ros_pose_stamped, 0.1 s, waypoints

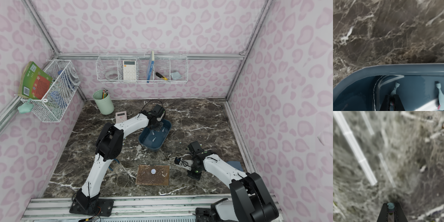R 196 -187 15, 5 16 -99, 95 -30 0, 9. L 487 45 22, 43 -3 -90, -38 -91 -15, 7. Camera -91 -70 877, 64 5 -76, 7 -100 0
right_pose: {position: {x: 0.1963, y: -0.1873, z: 0.0145}, orientation: {x: -0.804, y: -0.588, z: -0.067, w: 0.050}}
right_gripper: {position: 0.0095}
left_pose: {position: {x: 0.4871, y: 0.0447, z: 0.0220}, orientation: {x: -0.953, y: 0.207, z: -0.219, w: 0.033}}
left_gripper: {position: 0.0073}

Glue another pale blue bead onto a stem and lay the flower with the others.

right_pose: {position: {x: 0.1960, y: -0.1869, z: 0.0145}, orientation: {x: -0.808, y: -0.583, z: -0.066, w: 0.050}}
right_gripper: {position: 0.0000}
left_pose: {position: {x: 0.4853, y: 0.0437, z: 0.0231}, orientation: {x: -0.955, y: 0.207, z: -0.212, w: 0.026}}
left_gripper: {position: 0.0000}
